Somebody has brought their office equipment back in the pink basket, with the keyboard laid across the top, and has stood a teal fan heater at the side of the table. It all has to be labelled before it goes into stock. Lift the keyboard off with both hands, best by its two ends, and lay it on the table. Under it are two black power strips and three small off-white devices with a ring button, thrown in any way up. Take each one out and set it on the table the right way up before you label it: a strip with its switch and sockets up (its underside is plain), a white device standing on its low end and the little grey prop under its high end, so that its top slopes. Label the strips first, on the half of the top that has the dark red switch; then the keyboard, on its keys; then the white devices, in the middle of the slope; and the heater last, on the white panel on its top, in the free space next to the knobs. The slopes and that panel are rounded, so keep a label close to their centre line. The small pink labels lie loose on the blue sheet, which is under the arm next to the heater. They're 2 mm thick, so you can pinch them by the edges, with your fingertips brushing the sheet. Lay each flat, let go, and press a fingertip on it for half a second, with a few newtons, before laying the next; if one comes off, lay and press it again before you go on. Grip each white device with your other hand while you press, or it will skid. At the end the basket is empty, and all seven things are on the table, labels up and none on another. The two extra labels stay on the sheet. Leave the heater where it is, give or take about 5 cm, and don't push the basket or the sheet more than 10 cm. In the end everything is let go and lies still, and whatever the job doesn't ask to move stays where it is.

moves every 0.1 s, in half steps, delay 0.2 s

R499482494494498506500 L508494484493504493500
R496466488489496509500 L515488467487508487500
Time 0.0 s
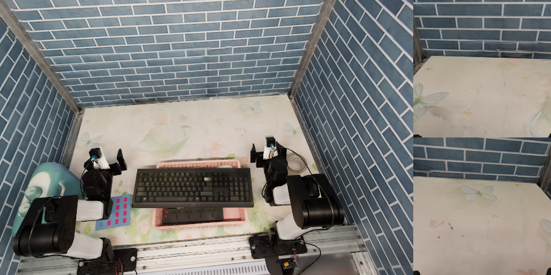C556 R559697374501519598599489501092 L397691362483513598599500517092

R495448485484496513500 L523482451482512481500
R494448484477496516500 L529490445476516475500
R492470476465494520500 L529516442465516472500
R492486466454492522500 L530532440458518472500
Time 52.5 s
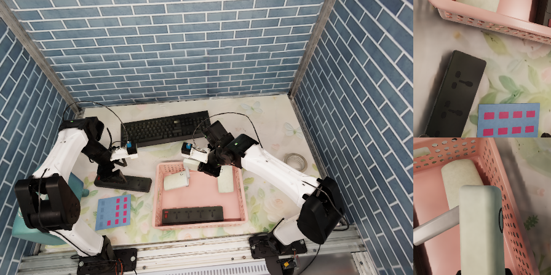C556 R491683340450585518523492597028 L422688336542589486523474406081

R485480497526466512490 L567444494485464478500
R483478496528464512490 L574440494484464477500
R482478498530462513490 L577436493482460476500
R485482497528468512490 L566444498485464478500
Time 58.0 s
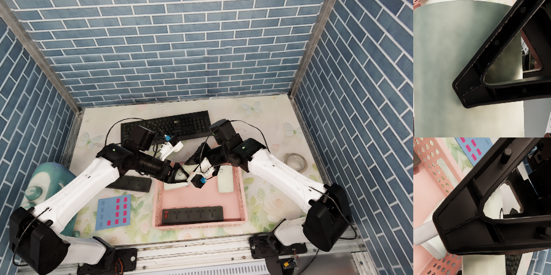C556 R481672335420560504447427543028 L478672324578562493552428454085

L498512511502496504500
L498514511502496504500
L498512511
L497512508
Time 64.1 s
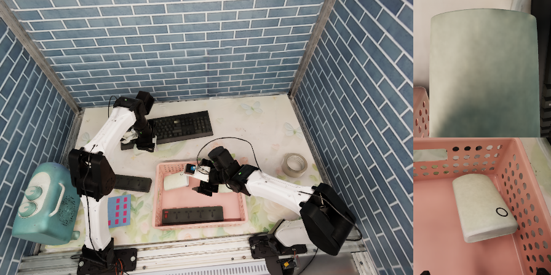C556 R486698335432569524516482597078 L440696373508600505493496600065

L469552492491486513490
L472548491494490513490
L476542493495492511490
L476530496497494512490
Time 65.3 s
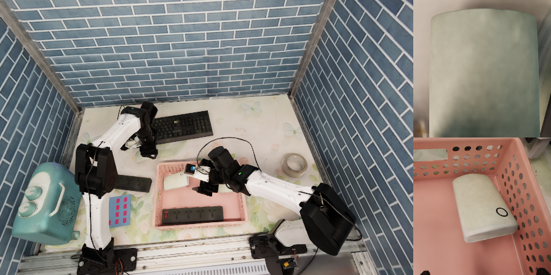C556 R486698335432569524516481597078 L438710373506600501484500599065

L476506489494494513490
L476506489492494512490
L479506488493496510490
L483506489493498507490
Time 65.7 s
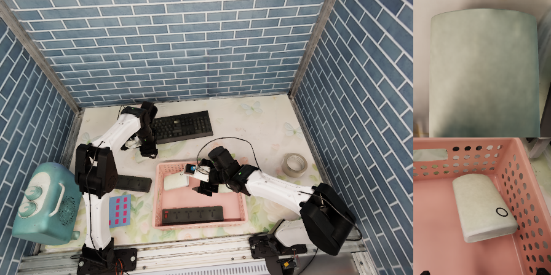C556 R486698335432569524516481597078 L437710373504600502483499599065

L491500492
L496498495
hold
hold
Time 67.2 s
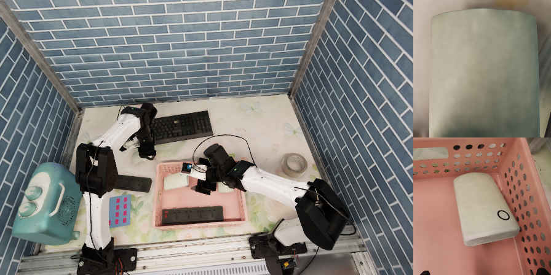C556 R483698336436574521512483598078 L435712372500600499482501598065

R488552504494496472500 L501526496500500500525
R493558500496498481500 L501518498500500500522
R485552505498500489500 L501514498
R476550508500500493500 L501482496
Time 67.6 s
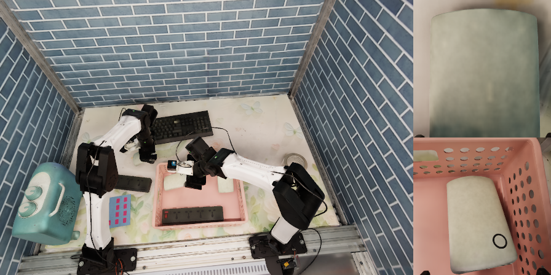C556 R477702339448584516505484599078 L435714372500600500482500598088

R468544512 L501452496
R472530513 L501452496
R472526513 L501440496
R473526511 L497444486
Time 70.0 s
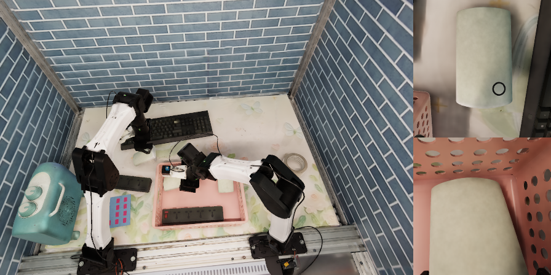C556 R471713341451586516505484599078 L435693372500600499482501598088

hold
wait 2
R503502499500498500460
R503502499500498500460
R503502499500500500460
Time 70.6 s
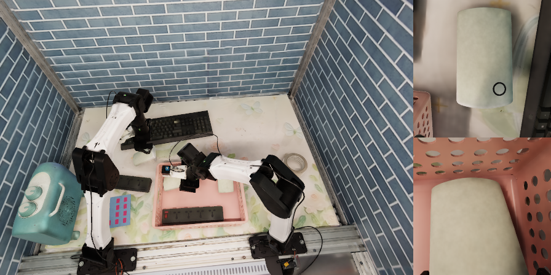C556 R471713341451586516505484599074 L435693372500600499482501598088

R503502499500500500460
R503502499500500500460
R503482499 L495498482500516500500
R503462499 L490496465500532500500
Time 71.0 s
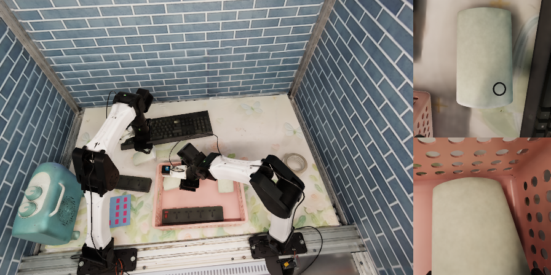C556 R471713341451586516505484599069 L435693372500600499482501598088

R503434499 L487492451500546500500
R500404500 L487472451507552497500
R498402503 L493460471513544494500
R497390505504500505490 L492464473513544494500
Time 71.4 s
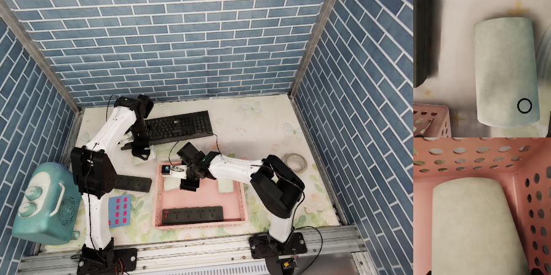C556 R472712341453587514504486599069 L433697366499600493493507600088

R501390498 L493474471511544495500
R504400498 L490482467508542496500
R504392501 L490480467509544497500
R507390504 L490476467511544495500
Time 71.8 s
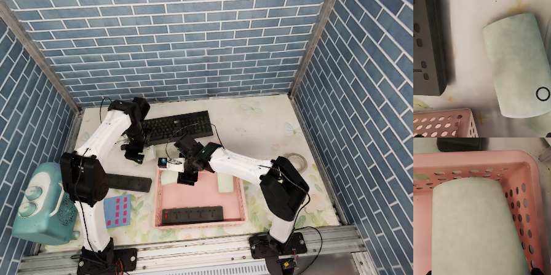C556 R471699342452587515504486599069 L432694360499600495513505599088

R506392509501498503490 L490476467509542497500
R505408532 L492476468509542497500
R505430551496496499490 L494478470509542497500
R504452570492494497490 L493482467509544497500
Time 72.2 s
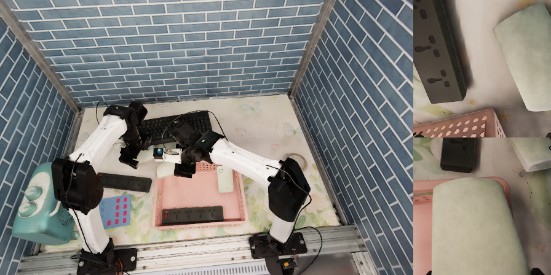C556 R469684343451586516504484599069 L430693354499600495531505595088

R506480549491494496490 L497482476509534497500
R505496544491492496490 L497482476509534497500
R502498547489490498490 L499484476509534497500
R493490569492490502490 L499486466507538497500
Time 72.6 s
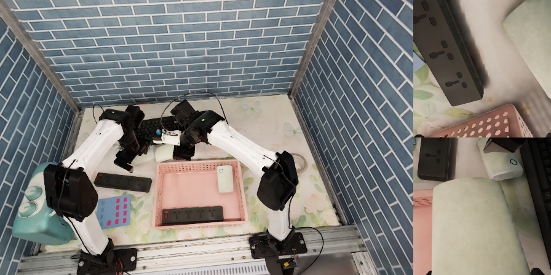C556 R469677355451586516505485599069 L429692350499600495546505589088

R496492557493492503490 L500484474507532497500
R505510551492494502490 L503482473509534497495
R502526544490492501490 L505484470509536497495
R494536556492490502490 L505486460507540497500
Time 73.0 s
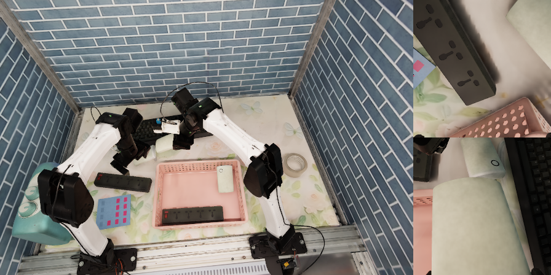C556 R468677366451587513503487599069 L429691346499600495558504582087

R494528539492490502490 L503486473508532496500
R501544527492492502490 L507486476508532496500
R503552514492492502490 L509490472507534497500
R497564515492492504490 L510490466507538497500
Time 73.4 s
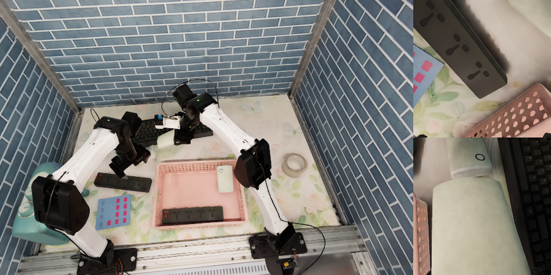C556 R467684375452587509500490599069 L429690341499600496569504572084

R495556516494494506490 L509488475508532496500
R493568517497496505490 L512488472508536496500
R495572516498496506490 L515490467508542496500
R491556513500496507490 L515492467507540497500
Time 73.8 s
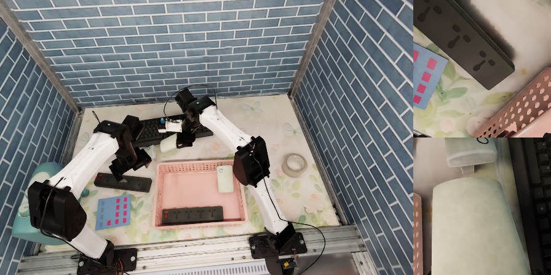C556 R468693376454588504497494600069 L430690337499600496579503562084

R491556513502498508490 L519490467508544496500
R489560517505498511490 L522490467508548496500
R492550512503498509490 L517492471507540497500
R492522512503498509490 L521492471507544497500
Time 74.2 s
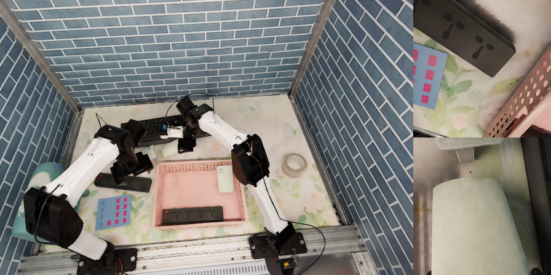C556 R468705376454589503496495600069 L433690332499600496589503546084

R489492517505498511490 L525492469507546497500
R491488513503500509490 L533494462505554496500
R494490508500500507490 L535494461505558496500
R496492507500500507490 L534494463505558496495
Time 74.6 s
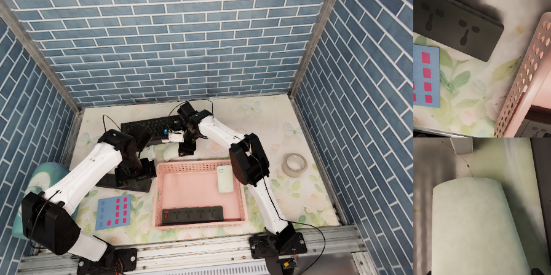C556 R468711377454589503496494600069 L437689327499600496596502526084

R498492503 L536496464505560496495
R498494503 L538498465505560496500
R498496499 L538500468505560496500
L540500472505558496500
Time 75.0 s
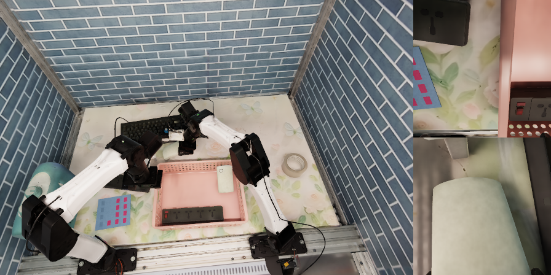C556 R467710378451587504496494600069 L444689322498600497600502498080

L541500474506558494500
L543502478506558494500
L545506482504560493500
L549508484502560494500
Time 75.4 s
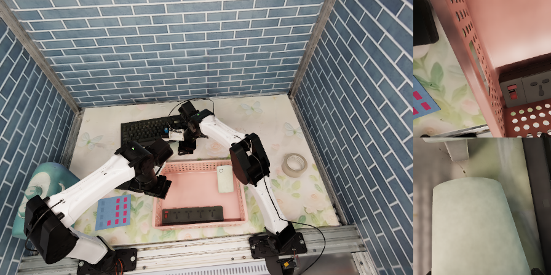C556 R467710378451587503496494600069 L451690317498600497596501470080

L551510488498560492500
L554510490497560491500
L559506494497560486500
L564504494497560483495
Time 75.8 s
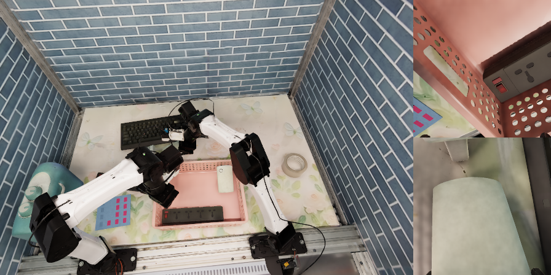C556 R467710378451587503496494600069 L457691313496600495584501445080

L565504492497560483495
L565506492494560484500
L565506492494560484500
L567508494494560484500
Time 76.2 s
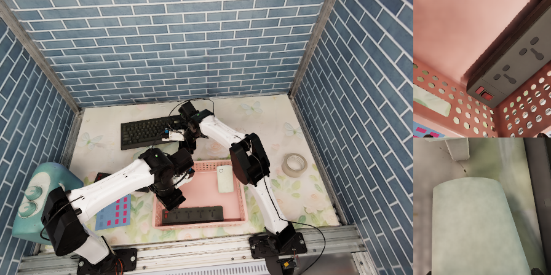C556 R467710378451587503496494600069 L464693311496600493565497424075

R502496501 L565508492494562484500
L549504494495546485500
L547502495495542485500
R499496502 L543502497495540485500
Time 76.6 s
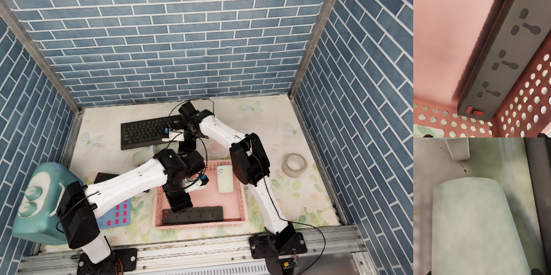C556 R467710378451587503496494600069 L472696310496599489543492410075

R499496502 L545502496494540487500
R499496502 L535502494494530487500
R499496502 L530500491495526489500
R499496502 L527498492495524489500
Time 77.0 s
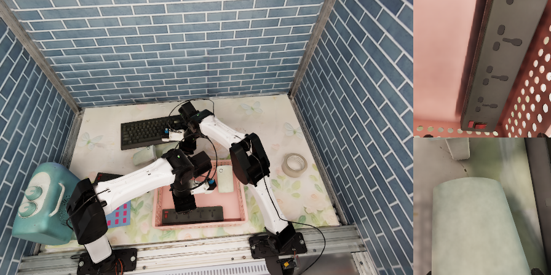C556 R467710378451587503496494600069 L477697310497599488527489404075

R499496502 L532498492495526489500
R501496503 L530500491495526489500
R501496503 L528500490492526490500
R499496502 L525498490494522491500
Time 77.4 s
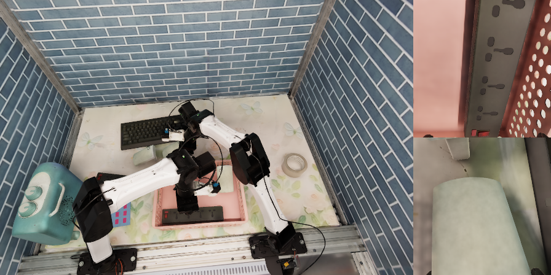C556 R467710378451587503496494600069 L480698310497599487518488402075

R499496502 L520498492494516491500
R499496502 L514496490496512492500
R499496502 L511494491496508492500
R499496502 L510494492496506492500
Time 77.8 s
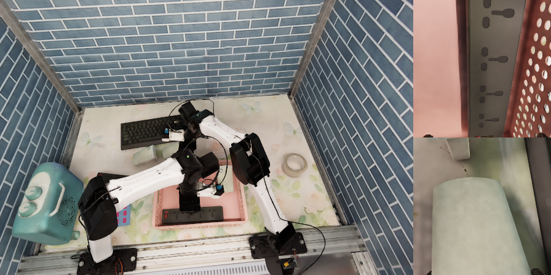C556 R467710378451587503496494600069 L482698310497599486509486401075

R499496502 L510494492497506491500
R501496503 L511494495498504492500
R499496502 L508496496499504494500
R499496502 L506496499
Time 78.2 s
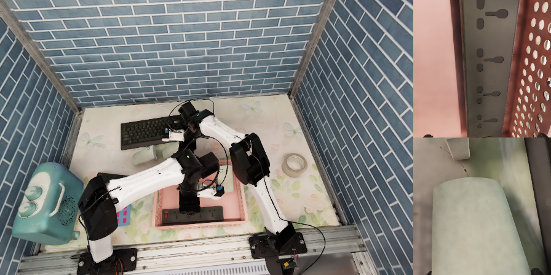C556 R467710378451587503496494600069 L483698309497599484507485401075

L504496501
L503496502
L503496502
hold
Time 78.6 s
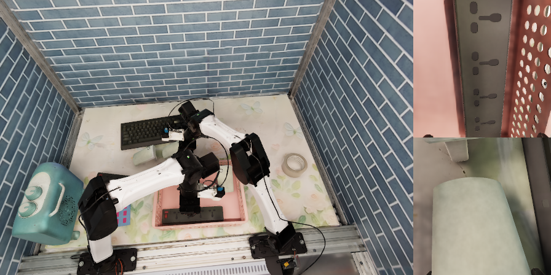C556 R467710378451587504496494600069 L483698309498599483505484402075

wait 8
R502508501507504500490 L498528496
R501516503513508502490 L498558492
R501518503516510501490 L497566491
R497522508515508503490 L497564491
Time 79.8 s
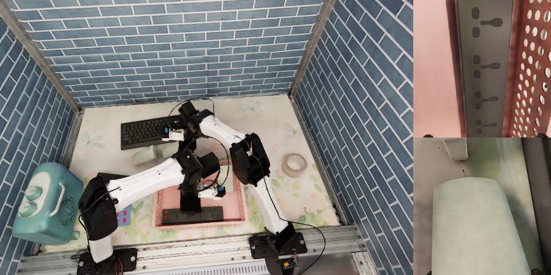C556 R468710378451587505497493600069 L484699309500599484505484401075

R489522509514506504490 L502554497
R488520507509504504519 L501558496
R489514502505504503519 L499560494
R490508501503502502518 L497562493
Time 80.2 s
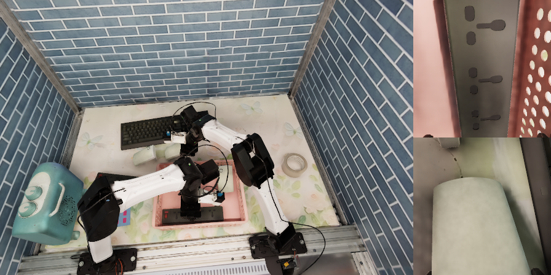C556 R469713379452587511500487599070 L484707307500599485504485401075

R493510496 L497564493
R504486491 L495568489
R513458487 L495572489
R513460487 L494560491497498505500
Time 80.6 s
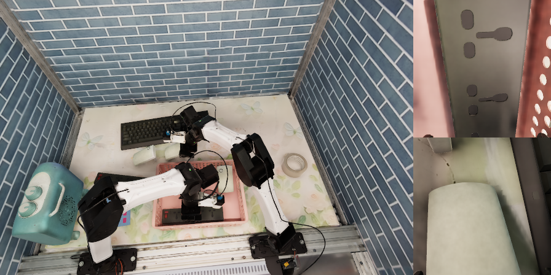C556 R468712380450586514501484599088 L484713307502599486503486401075

R515448488 L492548494496498507500
R517450492 L489536495496498507500
R520456492 L487532494496498507500
R518472490 L486532493494498508500
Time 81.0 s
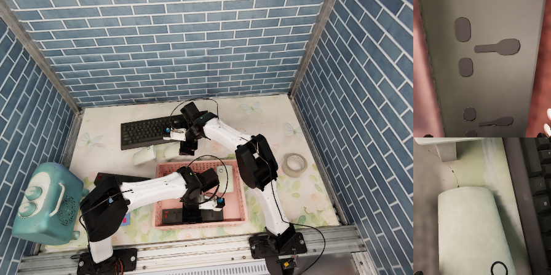C556 R469704379449585515501483599088 L485717306503599486503486401075

R517478489 L484532492493498510500
R517484492 L486526493494498508500
R516484494 L487518494496498507500
R517482497 L490508493
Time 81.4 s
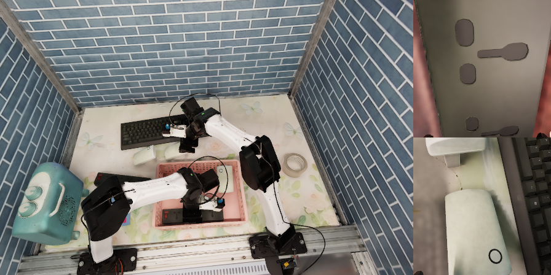C556 R470698377450585515501484599088 L485719306502599486503486401075

R516482498 L493504496
R516482498 L495502497
R513484499 L495502497
R512484496 L495502497
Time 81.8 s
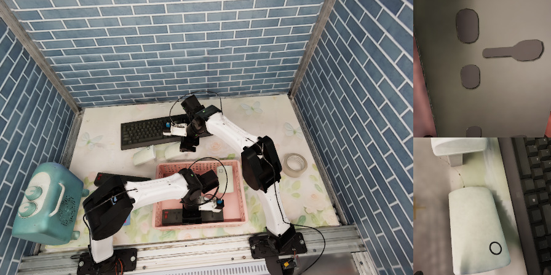C556 R471695377450586514502484599088 L484721306501599485504485401075

R511490498 L495502497
R510496499 L495502497
R507500500 L496502495
R507502500 L496502495
